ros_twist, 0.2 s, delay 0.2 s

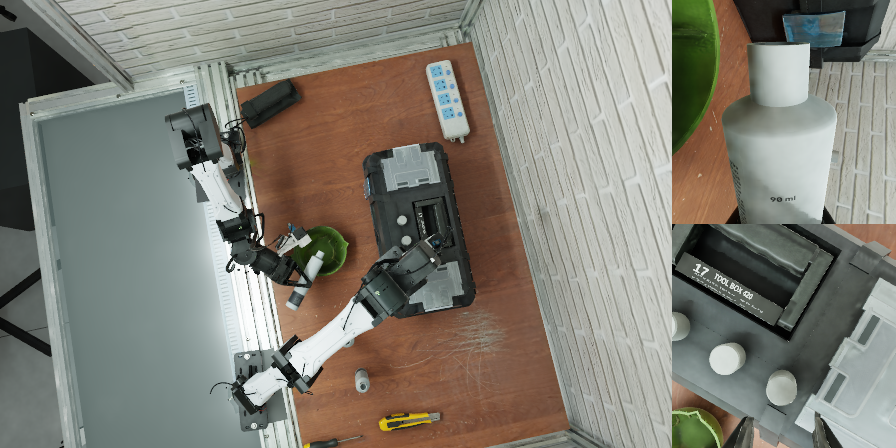R 422 -30 233, 35 22 -91, 54 -84 0, 36. L 177 -41 125, 77 -56 -32, 26 -18 95, 34. Camera 260 -65 1332, 1 13 -99, 99 -12 -1

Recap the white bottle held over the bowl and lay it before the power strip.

right_twist: {linear: {x: 0.016, y: 0.014, z: -0.057}, angular: {x: -0.01, y: 0.02, z: 0.00}}
right_gripper: {position: 0.036}
left_twist: {linear: {x: 0.000, y: 0.000, z: 0.000}, angular: {x: 0.00, y: 0.00, z: 0.00}}
left_gripper: {position: 0.000}
